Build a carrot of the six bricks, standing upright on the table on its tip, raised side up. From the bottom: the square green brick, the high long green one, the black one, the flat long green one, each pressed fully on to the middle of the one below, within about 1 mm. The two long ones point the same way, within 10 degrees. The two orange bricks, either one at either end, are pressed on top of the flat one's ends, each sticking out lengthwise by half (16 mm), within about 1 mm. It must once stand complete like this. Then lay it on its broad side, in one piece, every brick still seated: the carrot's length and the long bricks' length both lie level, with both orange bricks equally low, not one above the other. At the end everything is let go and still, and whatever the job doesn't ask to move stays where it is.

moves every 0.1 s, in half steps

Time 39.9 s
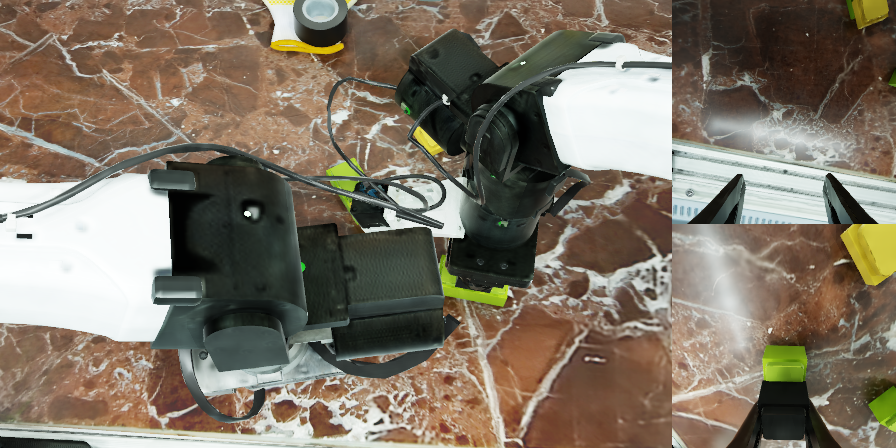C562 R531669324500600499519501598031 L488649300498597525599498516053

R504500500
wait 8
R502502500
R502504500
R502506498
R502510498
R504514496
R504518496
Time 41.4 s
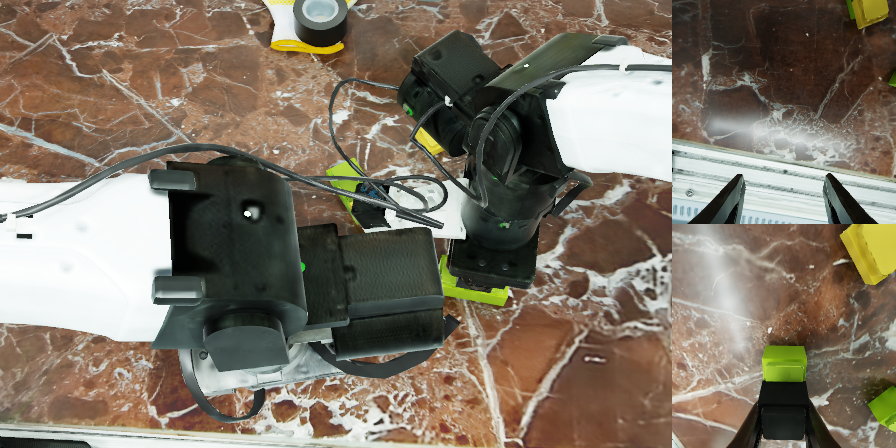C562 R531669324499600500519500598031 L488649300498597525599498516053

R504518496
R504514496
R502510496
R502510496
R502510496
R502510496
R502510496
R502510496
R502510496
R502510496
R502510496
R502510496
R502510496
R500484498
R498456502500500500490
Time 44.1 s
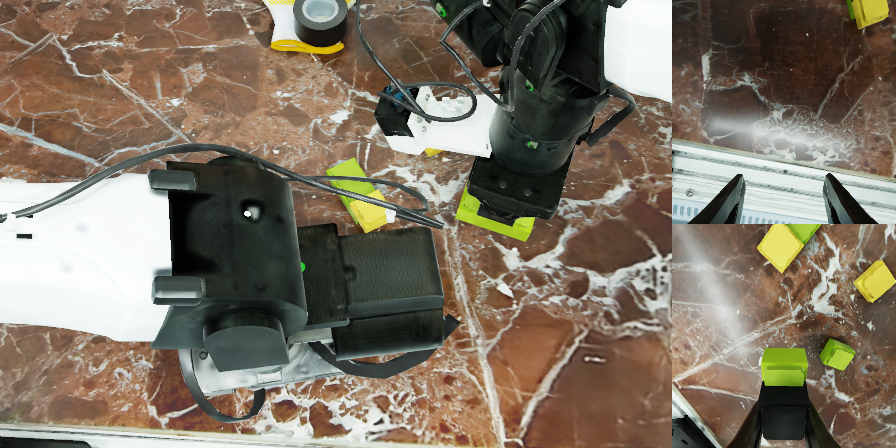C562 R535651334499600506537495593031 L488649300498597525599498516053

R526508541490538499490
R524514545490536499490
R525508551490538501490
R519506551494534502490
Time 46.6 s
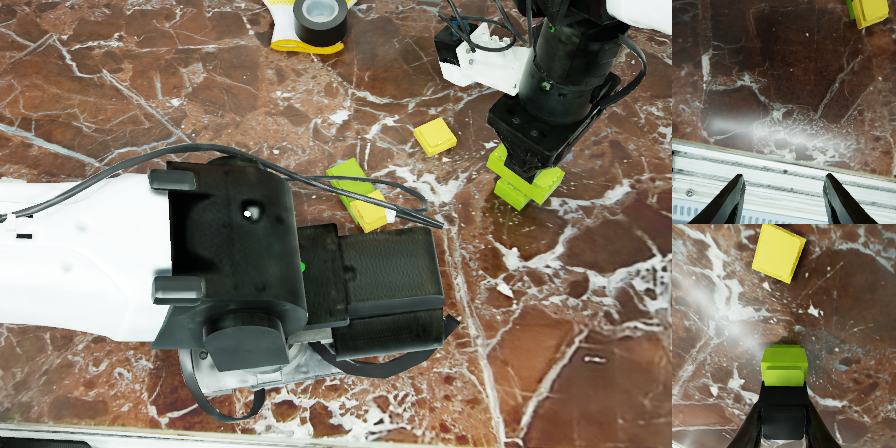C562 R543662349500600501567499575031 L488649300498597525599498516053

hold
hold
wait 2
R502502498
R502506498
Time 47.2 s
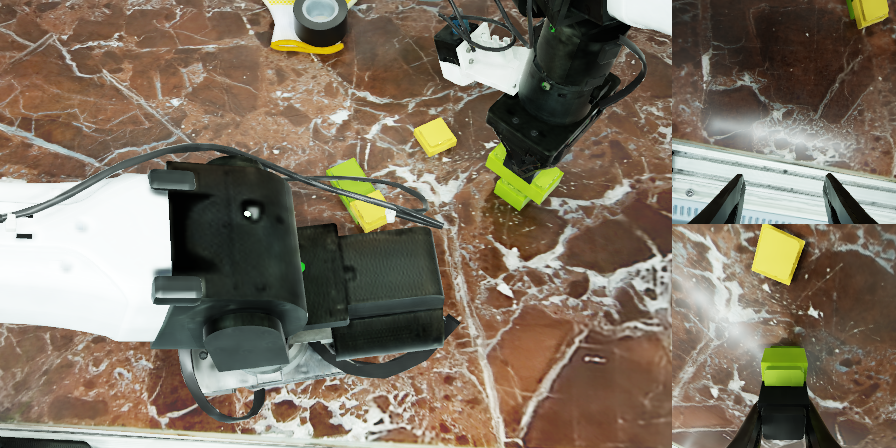C562 R543662349500600500567500574031 L488649300498597525599498516053

R502508500
R502508502
R500506502
R500504502
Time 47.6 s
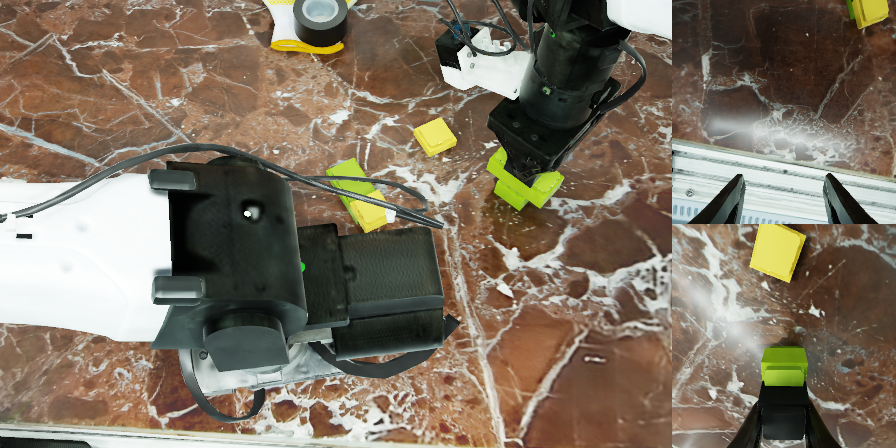C562 R544663349500600500567500574031 L488649300498597525599498516053

hold
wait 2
R498502502
R498504502
hold
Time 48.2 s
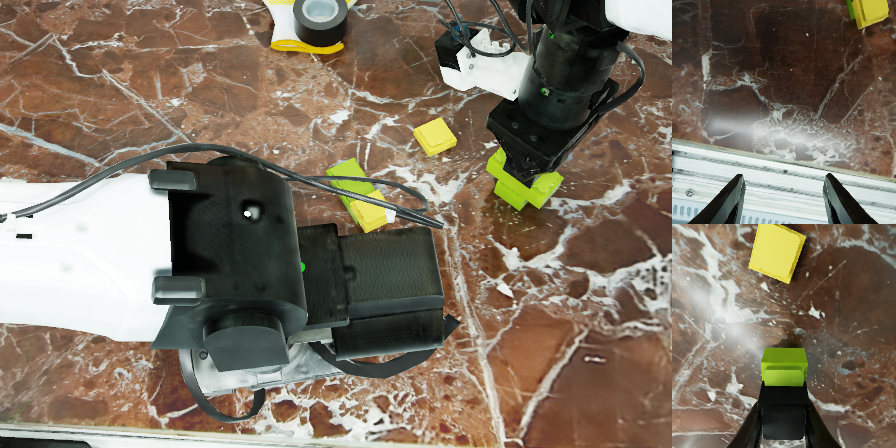C562 R544664349500600500567500574031 L488649300498597525599498516053

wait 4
R500502500
hold
R500504500
R500508498
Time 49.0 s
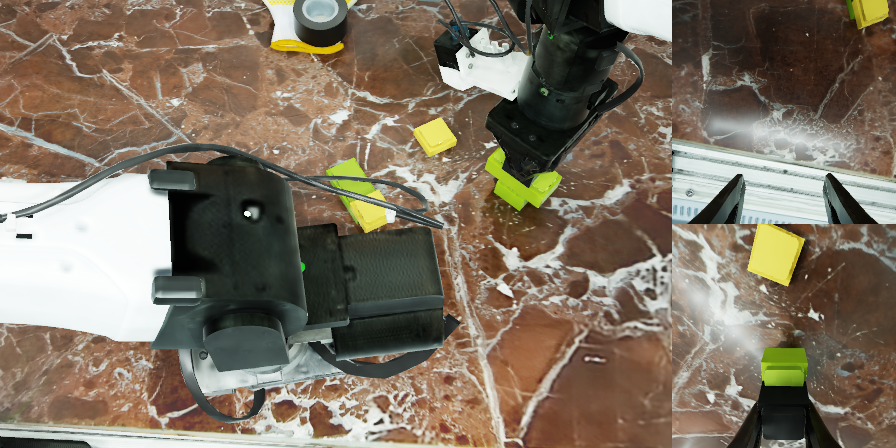C562 R544664349500600501567500574031 L488649300498597525599498516053

R502510496
R502514494
R504518492
R504516492
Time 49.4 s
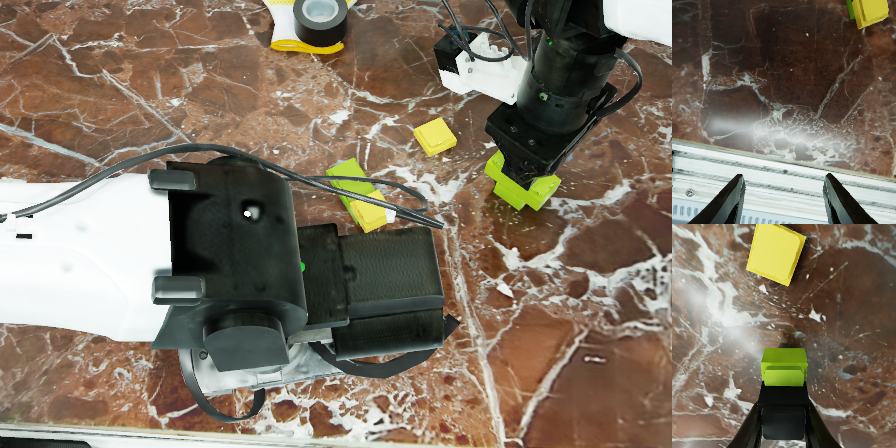C562 R544665349500600501567499574031 L488649300498597525599498516053

R504510494
R506510492
R506510492
R504510492
R504510492
R504510492
R504510492
R504510492
R504510492
R504510492
R504510492
R504510492
R502502498
R498494502500500500490
R498494502
R498492504
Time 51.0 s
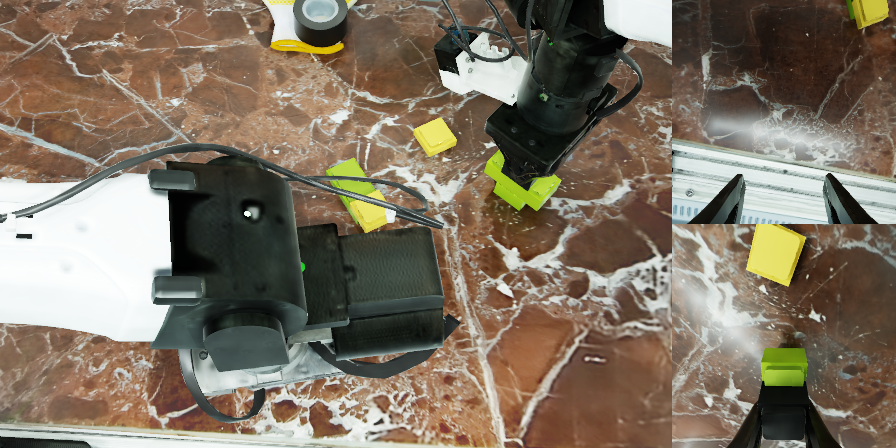C562 R544665349499600501567499574031 L488649300498597525599498516053

R498492504502500500532
R498492504502500500532
R498492504502500500522
R500492506
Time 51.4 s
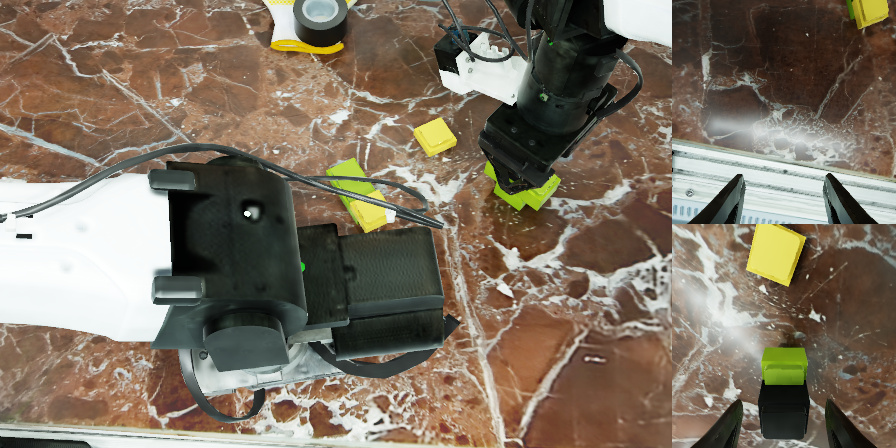C562 R544665349499600501567499574062 L488649300498597525599498516053

R500492506
R500492506
R498466504
R498440504
R485434513504508504500
R471438518506516506500
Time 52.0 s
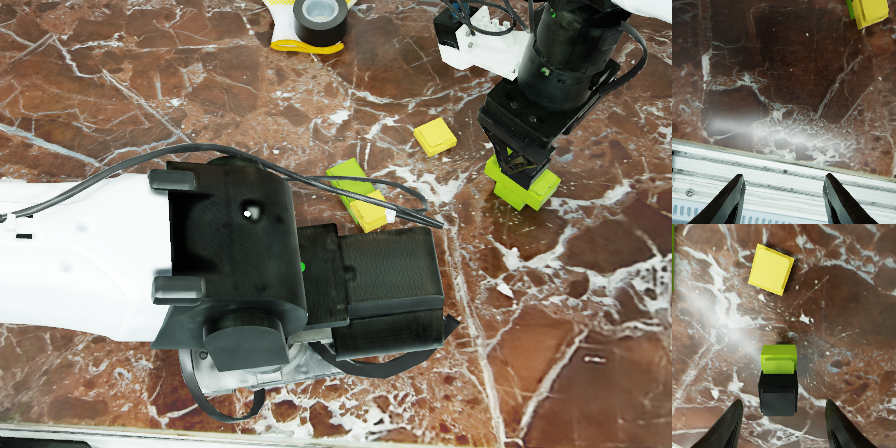C562 R542658352498600504568498573062 L488649300498597525599498516053

R453474523511524509496
R437508525513530511500
R441530525511528511500
R444540533511530513500
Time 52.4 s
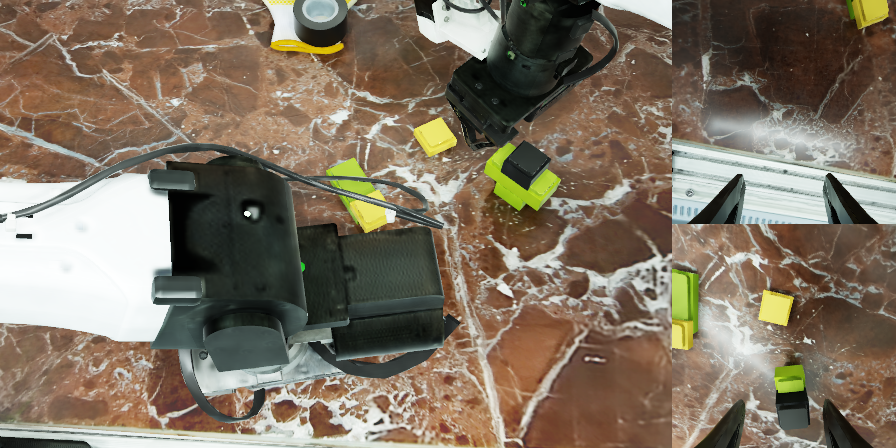C562 R534657355495599509576497564058 L488649300498597525599498516053

R452540535511530513500
R454538531513528511500
R459534524511522511500
R469532520509518510495
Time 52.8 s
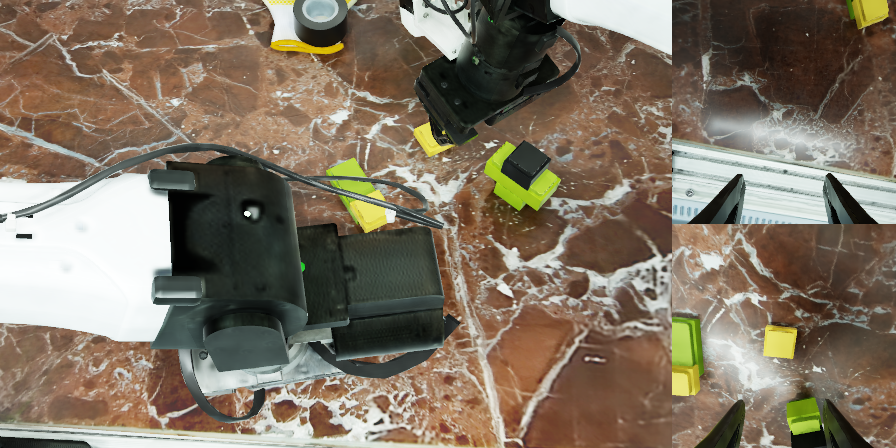C562 R529662359492599515584498555057 L488649300498597525599498516053

R481532517508516508495
R487530513506512506500
R489530511506510504500
R489528511506508504500
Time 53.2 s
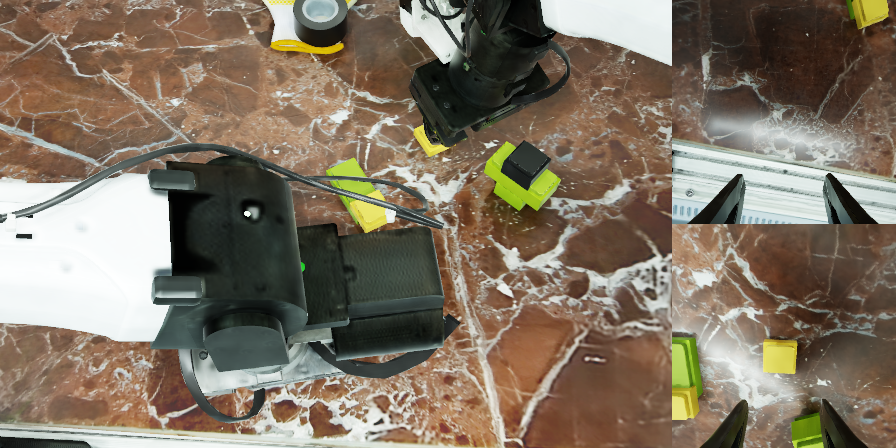C562 R527665361491598518587499549054 L488649300498597525599498516053

R488528509506508504500
R490528507506506504500
R490522507504504502500
R492518504
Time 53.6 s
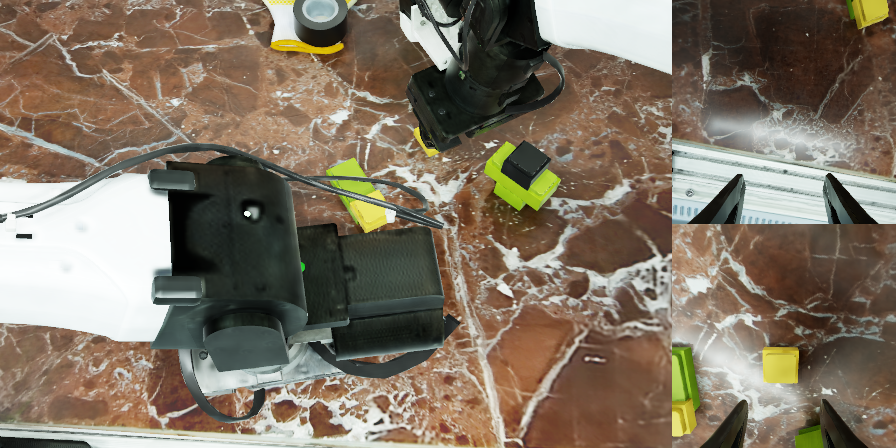C562 R527668361490598519588500547054 L488649300498597525599498516053

R492512504
R494510504
R494508502
R494510502
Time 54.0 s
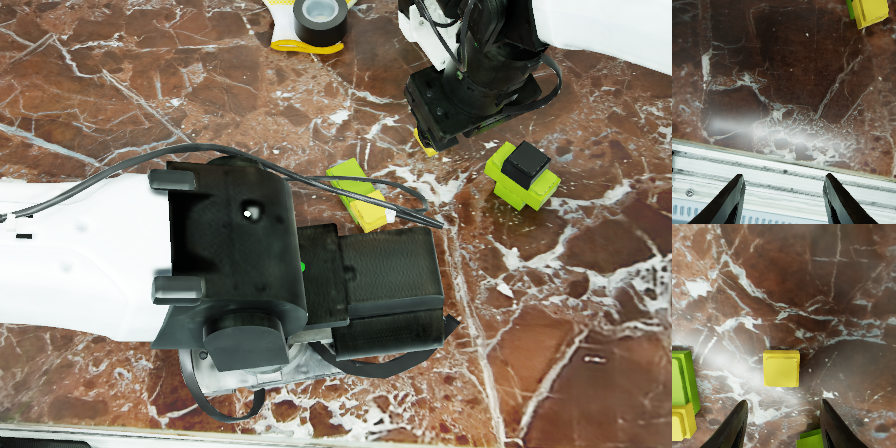C562 R526668362489597520588500547054 L488649300498597525599498516053

R496508502
R500508500
R502506500
hold
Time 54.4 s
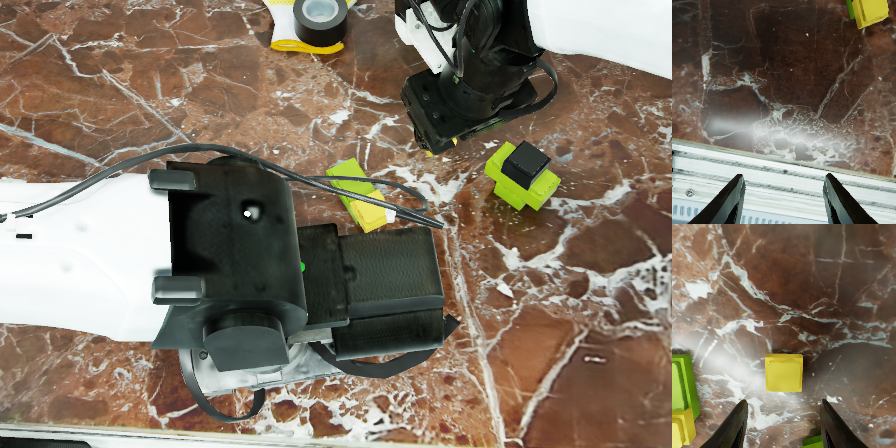C562 R526669362489597520588500547054 L488649300498597525599498516053

hold
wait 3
R498510502
R496518504
R494524504
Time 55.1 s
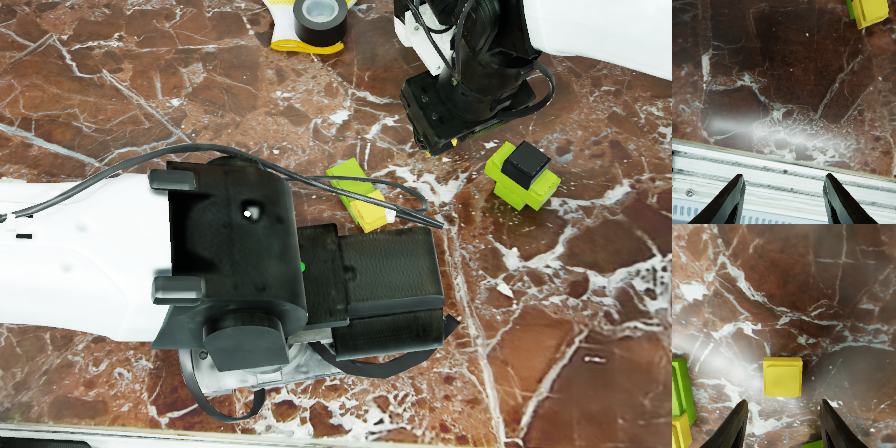C562 R525670362490597520588500547054 L488649300498597525599498516053

R494520504
R494516506502500502493
R494512508502500502493
R496514508
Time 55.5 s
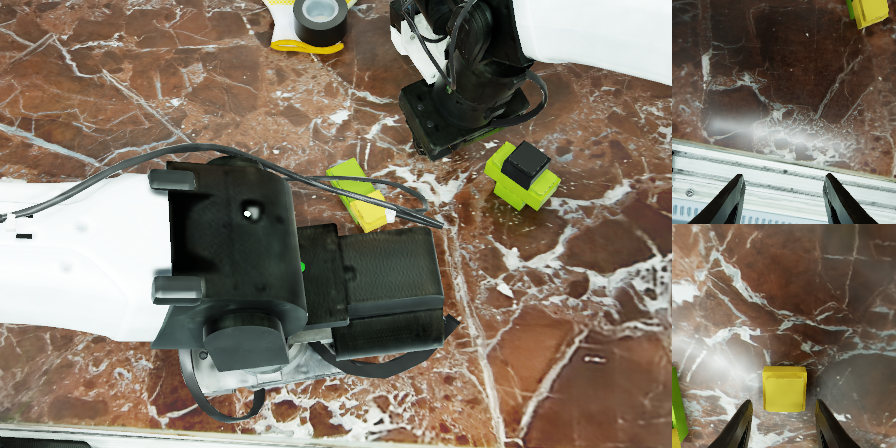C562 R525674362490597520588500547047 L488649300498597525599498516053

R496516506
R496512504
R498506504
R498500504
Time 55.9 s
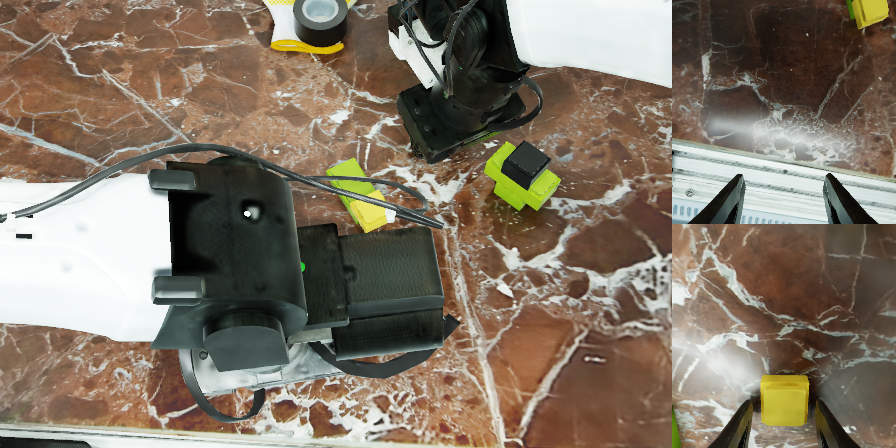C562 R525676363490597520588500547047 L488649300498597525599498516053

hold
hold
hold
R500500502502500502470
R500500502502500502470
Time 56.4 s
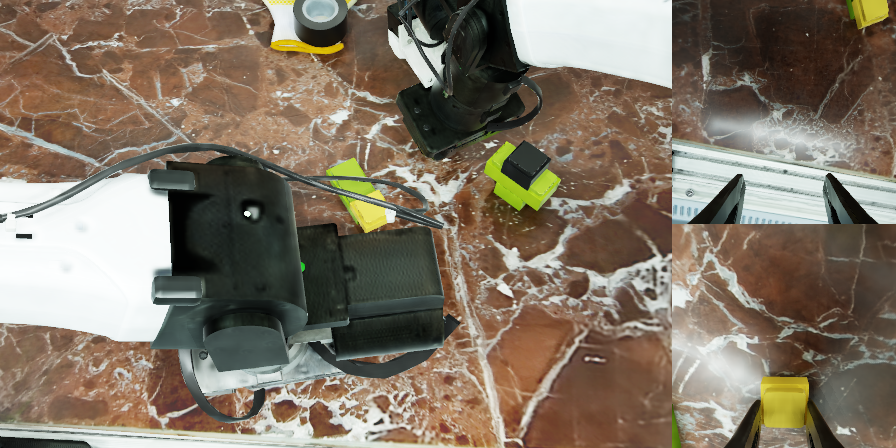C562 R524676363490597520588500547032 L488649300498597525599498516053

R500500500500500502485
R500498500500500500488
R500498500500500500488
R500498500500500500488
R500470500
R500440500
R475410489
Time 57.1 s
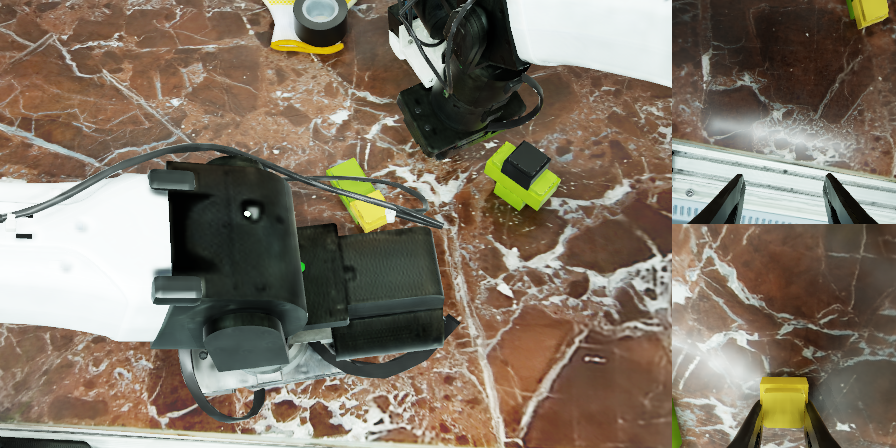C562 R525675363490598519588500547031 L488649300498597525599498516053

R449382485
R423396476
R416426467
R424460460498502498490
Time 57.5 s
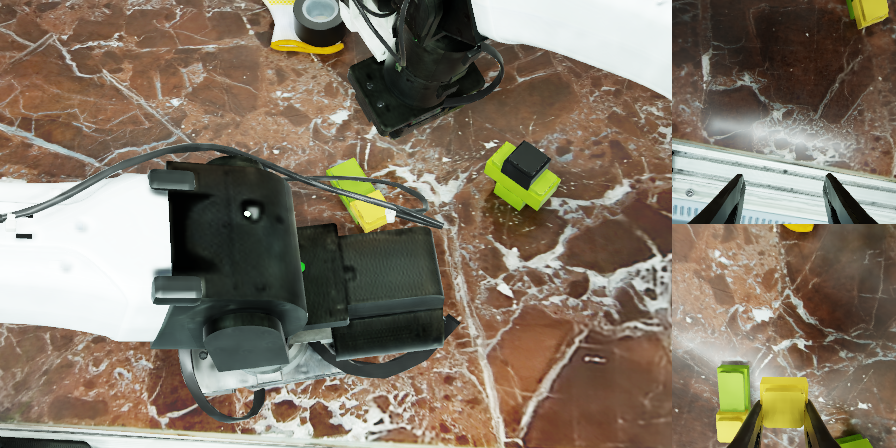C562 R511663360488597521587500550031 L488649300498597525599498516053

R456478470
R461494480498506496490
R465506482498506496490
R467508488500504496490
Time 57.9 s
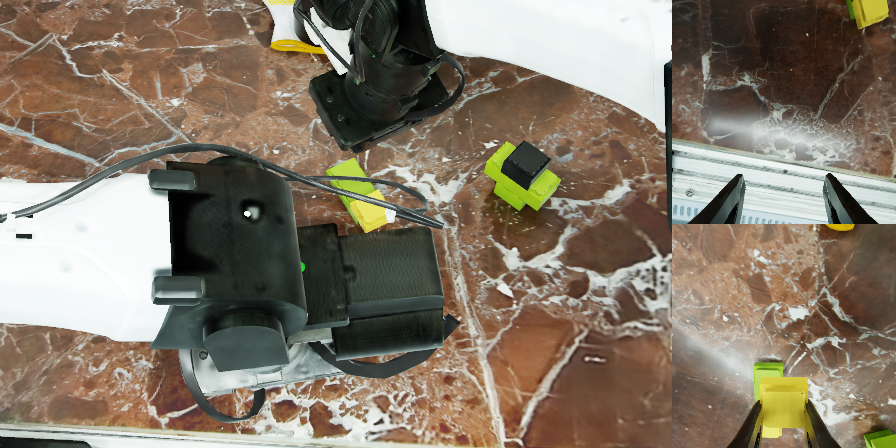C562 R504663355488597519587501549031 L488649300498597525599498516053

R473514491
R484514499
R492516506
R494516506
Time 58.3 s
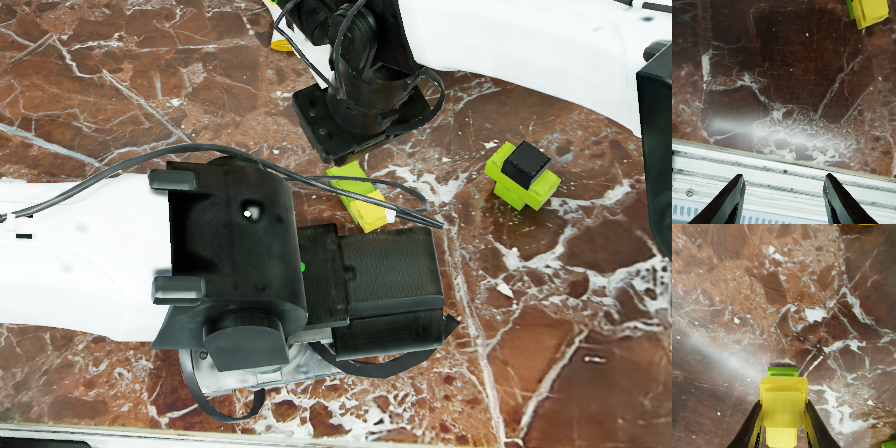C562 R501665354488597520587501549031 L488649300498597525599498516053

R498520502
R498520502
R500520500
R500520502
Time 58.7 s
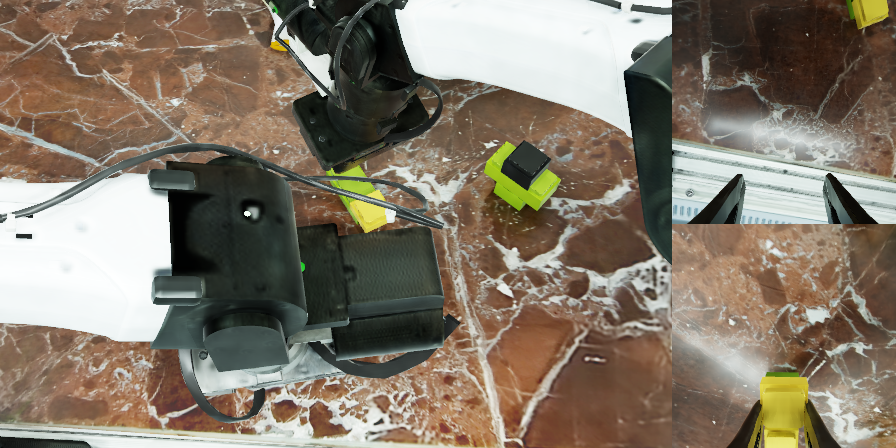C562 R501668354488597520588501548031 L488649300498597525599498516053

R500522500
R498518502
R498512502
R498506502
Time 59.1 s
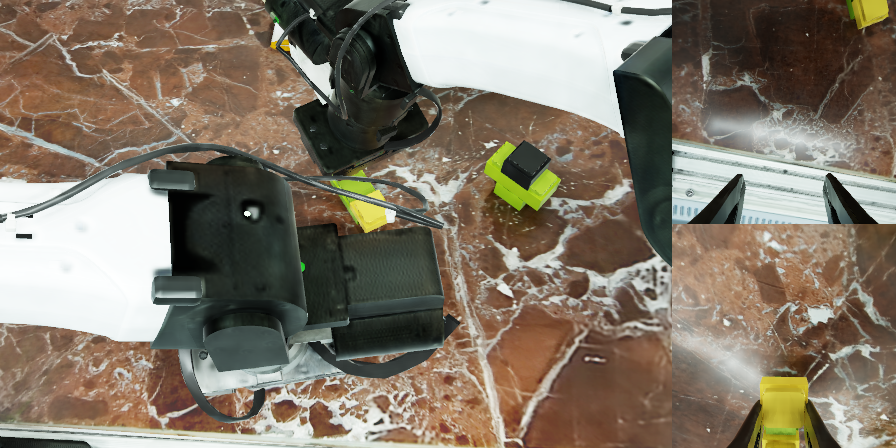C562 R501670354488597520588501548031 L488649300498597525599498516053

hold
hold
hold
hold
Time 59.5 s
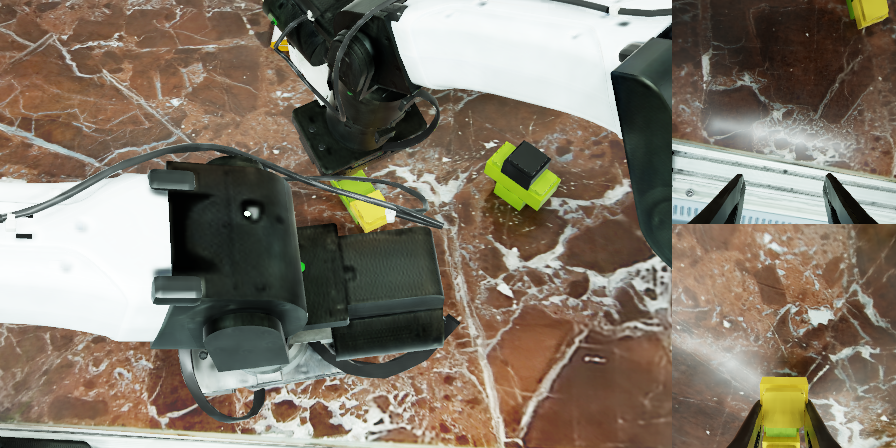C562 R501670354489597520588500548031 L488649300498597525599498516053

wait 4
R498500500
R496504500
R496506500
R494506502
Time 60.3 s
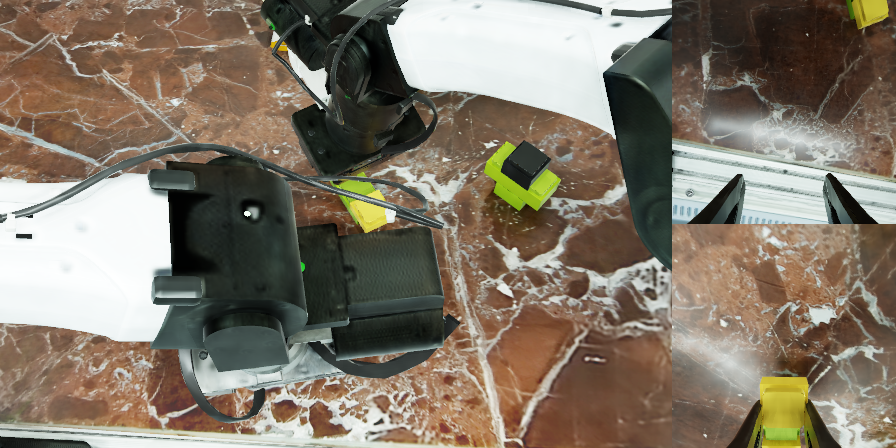C562 R501671354490597520588499548031 L488649300498597525599498516053

R494502502
R494500504
R496496504
R496496504
R496496504
R496496504
R496496504
R498496502
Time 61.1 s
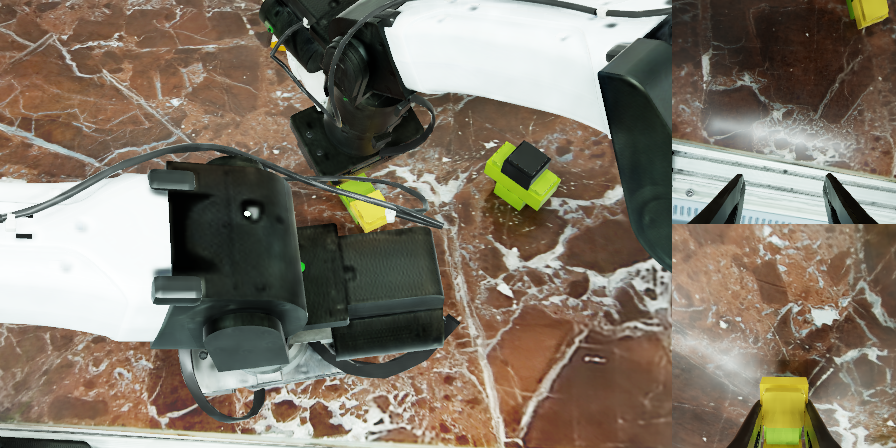C562 R501672354490597520588499548031 L488649300498597525599498516053

R498496502
R498498502
R498498502
hold
hold
R498500502
R500502502
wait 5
R502504500
R502506500
R502506500
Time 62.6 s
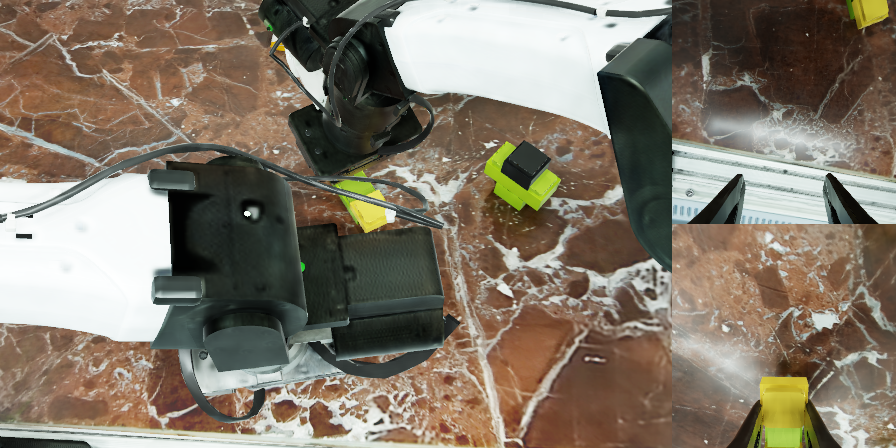C562 R500672355489597521588500548031 L488649300498597525599498516053

R502504500
R502504498
R502504498
R502504498
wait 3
R502502498
R502502496
R504502494
R506502492
R506502492
R506502492
R506502492
